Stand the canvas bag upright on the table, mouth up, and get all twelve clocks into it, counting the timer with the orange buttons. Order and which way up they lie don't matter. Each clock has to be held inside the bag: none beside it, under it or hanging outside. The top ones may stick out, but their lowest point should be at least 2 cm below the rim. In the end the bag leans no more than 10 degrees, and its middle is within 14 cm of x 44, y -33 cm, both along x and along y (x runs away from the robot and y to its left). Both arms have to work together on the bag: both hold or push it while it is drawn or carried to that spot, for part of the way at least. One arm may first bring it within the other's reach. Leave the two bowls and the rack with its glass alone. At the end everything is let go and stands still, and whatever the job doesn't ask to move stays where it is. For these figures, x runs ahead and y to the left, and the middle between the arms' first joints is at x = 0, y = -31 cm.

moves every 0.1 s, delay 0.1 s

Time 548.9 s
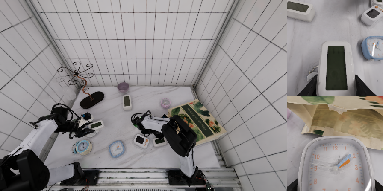C549 R534686335569565532551489415087 L418666328563572528542499409054

R499499501
R499499501
hold
hold
hold
R505502503498500501500 L500500500500500500506
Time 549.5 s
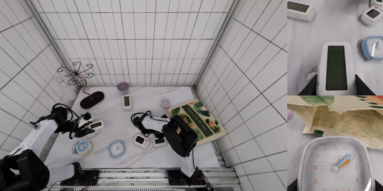C549 R534686335568565533551489415087 L418666328563572528542499409054

R510504506496500501500
R517504511497500501500
R521503514
R522503516
R521502518500497500500
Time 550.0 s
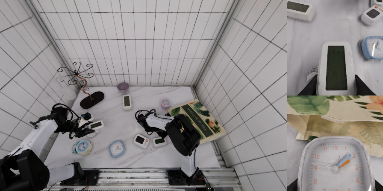C549 R540687337569567528548487413087 L418666328563572528542499409054

R520502520501496500500
R519501522501496499500
R519501522502496499500
R520500523503496498500
R513501517502496498500
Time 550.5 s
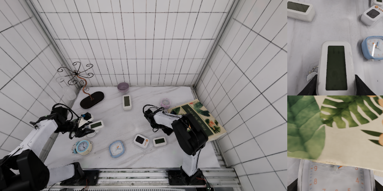C549 R549688342567569527548487413087 L418666328563572528542499409054

R506501513502496498500
R500501509501497498514 L515502501
R500501507501497498506 L529503501500500499500
R500501506501498499505 L542505501500499498500
R500501506 L530505502499497498500
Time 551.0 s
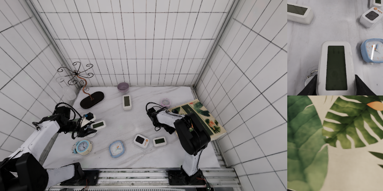C549 R552688344567568528550487414092 L424666328564571528541499409054

R500501505 L528506506499495498500
R500501503 L531507509500494499500
L540508507500496499500
L528505508501495499500
R491494495 L526503512502494499500
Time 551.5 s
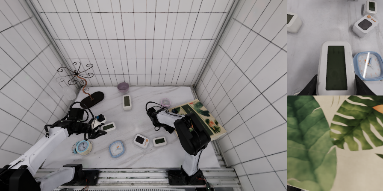C549 R551687346567568531551488415092 L440668326566571525539495408054

R482487490500499500500 L531504512502493499500
R474480487 L541505510502495499500
R478482490 L529503510502495499500
R483473494501498501495 L528502514503493498500
R487466496500497502495 L532505514503493498500
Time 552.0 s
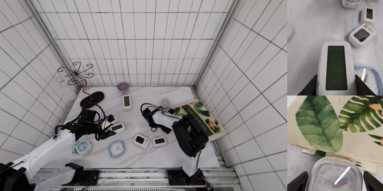C549 R544683344566567533554487417090 L452669327566570527543495410054

R484457498501494503492 L542508511502495498500
R485463499501495503492 L530506511502495499500
R491463498500493503492 L529504514503493498500
R497462498498492502492 L534502515504493498500
R497454499499490502492 L544503514504495498500
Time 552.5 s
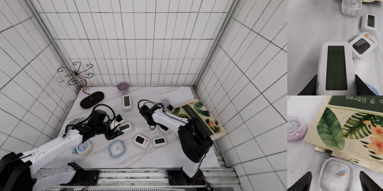C549 R540672344563567539559491420077 L464672327566570526544493410054

R496462500500492503492 L533500513504495498500
R502463500499492502492 L534494518506494496500
R508464500498491502492 L539490519507494495500
R511457501498490502492 L549493519507495495500
R508464501499492503492 L538493516506496496500
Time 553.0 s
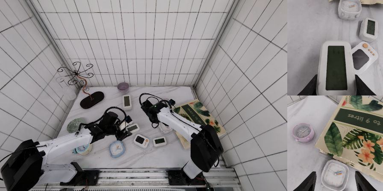C549 R542656346557568547568492427061 L479676327565571526545491411054

R510466501499492504492 L537493516506495495500
R514469501498491504492 L540492516506494495500
R520464502498490505492 L550494516506495495500
R512469502500491505492 L539494513506496495500
R511470503501490505492 L538494514506495495500
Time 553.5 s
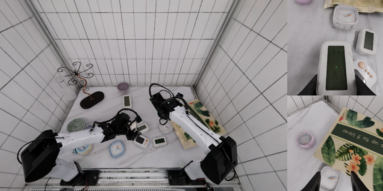C549 R550645346553568550573493432047 L492677328565571527546491411054

R514472504500490505492 L540494514505495495500
R520468506500490506492 L551495514505495494500
R513472506502491506493 L540495511505496495500
R511471507503490506500 L538496511505496495500
R514473507503489506500 L540495511505495495500
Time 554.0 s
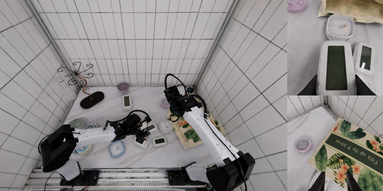C549 R560636346550570552577492437034 L506679329566570528547491412054

R519470509503489507500 L547496512505495494500
R513472508505490506500 L539497509505496495500
R507473508505489506500 L533497509504496495500
R503477509505490506500 L529496510504496496500
R505478509505491506500 L530496510504496496500
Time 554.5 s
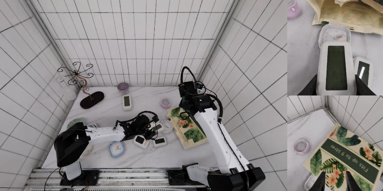C549 R569629346545572553581492442033 L518680330567568530549490413054

R504478509506492505500 L527498507504497496500
R501480508506492505500 L522500505504497497500
R499480508507493505500 L518501505504497497500
R499480508507494505500 L518499506504497497500
R498479508508494505500 L518498506504498497500
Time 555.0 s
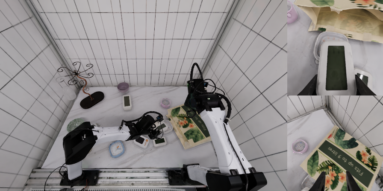C549 R575626346542573554584492446033 L525680331567567531550490414054

R499479508508495505500 L519497506504498497500
R499480508508495505500 L518498505504498497500
R497481508508495505500 L514500504503498498500
R494483508507495505500 L511501504503498498500
R492484508507496504500 L508501504503498498500
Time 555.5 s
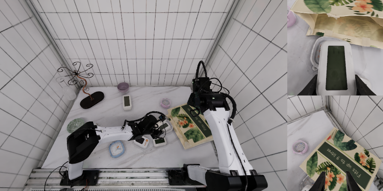C549 R577625347540574555585493447033 L528679331568566532550490414054

R492485507507496504500 L508500504503498498500
R493487507507497504500 L508500504503498498500
R493488507506497504500 L508500504504498498500
R494488506506498503500 L508499504503499498500
R496490505506498502500 L506497503503499498500
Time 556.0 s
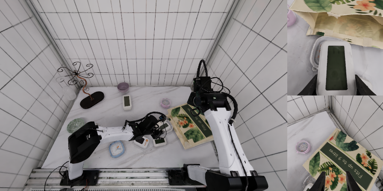C549 R576622348537573558586497449033 L529681331567566533551491414054

R498494503504499502500 L504495503502499498500
R499498501 L502495502
L502497501
R501502500
R501502500
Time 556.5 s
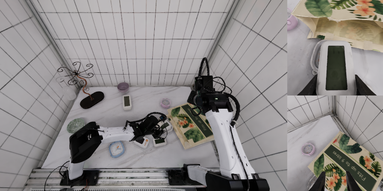C549 R575620349535571561587501450033 L530680332568564535552492415054

R501502499
R501502499 L499502499
R501502499 L499501499
R501502500 L499502499
R500502500 L499501499
R500502500 L499502499
R500502500 L499502499
R500502500 L499502499
R500502500 L504505507501504503490
R500502500 L508509515503508505490
R500502499 L510513521504510506490
R500502499 L507516521504511507490
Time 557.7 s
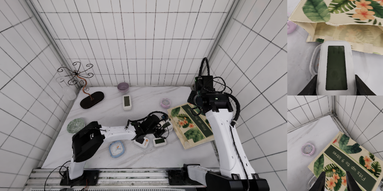C549 R575620349535571561587501450033 L533680334569564534549494413054

R500502500 L501518514502508506490
L499517505501506504490
L498511499500505503490
L498507499500504502490
L498506499500503502539
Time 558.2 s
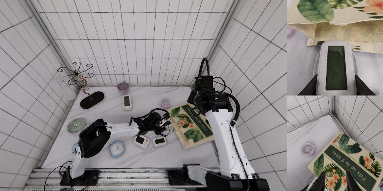C549 R575621349535571561587501450033 L535684339568566532544499410054

L498506499499502501539
L498506499499502501524
L498506499
L498506500
L497506500
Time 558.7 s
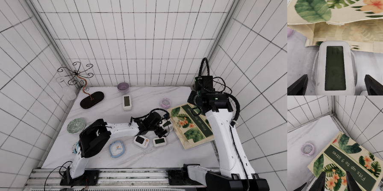C549 R575621349535571561587500450033 L535684339568566531542499409092

L497505501
L497503501
L493500498
L489498495500500500500
L487496493501500499500
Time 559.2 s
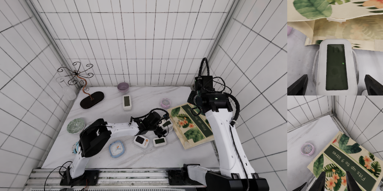C549 R575621349535571561587500450033 L534686339568567530542499409092

L491488496502500498500
L496475498504499495500
L498468499504499493500
L496468498504499493500
L495470498504499494500
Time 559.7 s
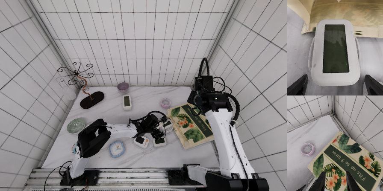C549 R575621349535571561587500450033 L530690336566569529542498409092

L495471498504499494500
L497473500504499495500
L499475501503499495500
L501476502503499495500
L500477502503499496500
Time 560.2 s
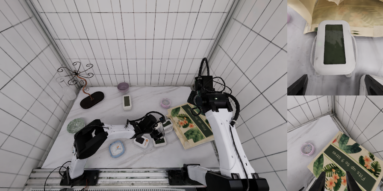C549 R575621349535571561587500450033 L528688335567568530542499409092

L500477502503499496500
L500478502503499496500
L500480502503499496500
L500487502502499497500
L500496501
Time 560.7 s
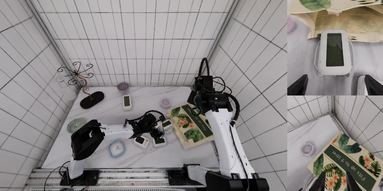C549 R575621349535571561586500450033 L528683335570564531542499409092

L499503501
L499504500
L499504500
L499503500
L500503500
L500503500
L500502500
L500502500
L500502500
L500502500
L505509504499501501500
L511517507499503501500
L514523510500504501500
L515528510500504500500
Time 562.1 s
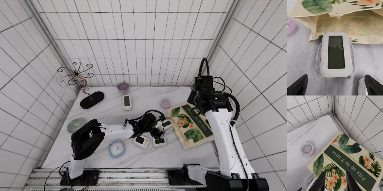C549 R575621349535571561586500450033 L529684337570564532542499409092

L512526505500504500500
L510522502501504499500
L514512502501504498500
L517506504501504497500
L519505504501503499500
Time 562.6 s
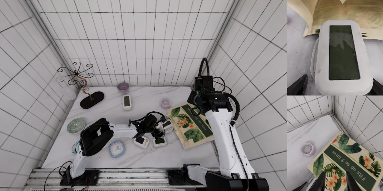C549 R575621349535571561586500450033 L531693339569565531541499409092

L519505504500503499500
L515505502
L509505499
L505507497499503502500
L504507496499502502500
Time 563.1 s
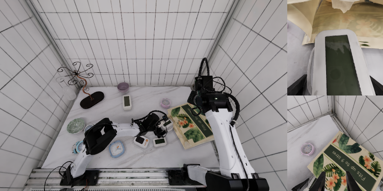C549 R575621349535571561586500450033 L536693342571563531541499409092

L504507496499503502495
L505507496499503502495
L503507497500502501490
L501506497500501501490
L500505498500501501490
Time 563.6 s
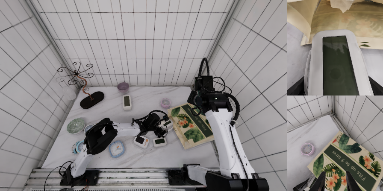C549 R575621349535571561586500450033 L536693342571563530540499408087

L500505498500501501495
L500505498500501501495
L500505498500501501495
L500504498500501501505
L500504498
L500504498
L500504498
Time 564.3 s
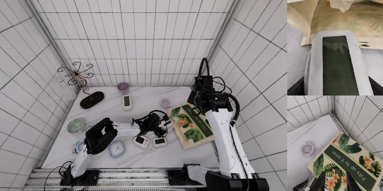C549 R575621349535571561586500450033 L536693342571563530539500408086

L495500496
L490496494
L489490490496498501500
L488483486494496501500
L488477483491494502500
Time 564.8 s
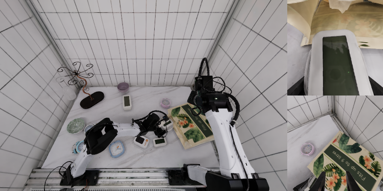C549 R575621349535571561586500450033 L536693341572563530539500408086

L490470481489493502500
L492471487491493501500
L493472494494494499500
L495472500497495498500
L496473502498495497500
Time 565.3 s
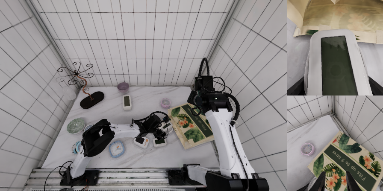C549 R575621349535571561586500450033 L534692336568569526541494409087

L496473502499495497500
L496473502499495497500
L498474502500496496500
L501475504502497495500
L504478505503499495500
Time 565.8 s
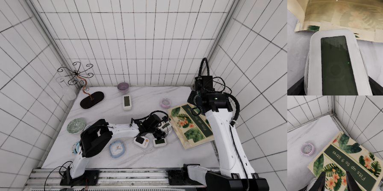C549 R575621349535571561586500450033 L532690335566571525544490411087

L505483505504500495500
L504490504503500497500
L504495503503500497500
L503496502
L502497502
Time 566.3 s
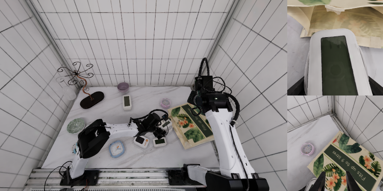C549 R575621349535571561586500450033 L533686336568569527545491411087

L502498501
L501498501
hold
hold
hold
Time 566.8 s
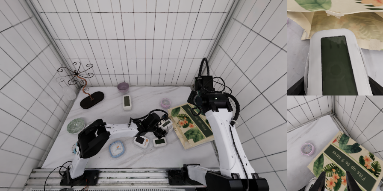C549 R575621349535571561586500450033 L534686336569567528545491411087

L501502500
L502504501
L504505502
L505507502
L510507505
L516507507
L520508510
L520516509498500503500
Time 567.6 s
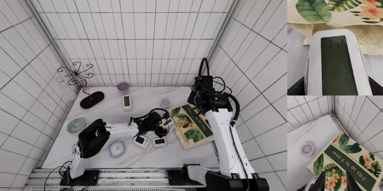C549 R575621349535571561586500450033 L538681339572563530545492411087

L517525506497500506500
L516529505496500507500
L515528504496500506500
L515527505496500506500
L515526505496500506500
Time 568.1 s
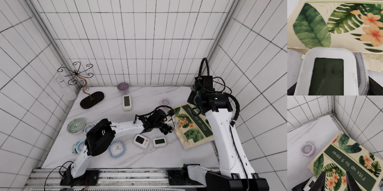C549 R575621349535571561586500450033 L545681342571563530545492411087

L516526506496500505500
L511525502497500505500
L511524501497500504500
L510525501496500505500
L512523502497500504500
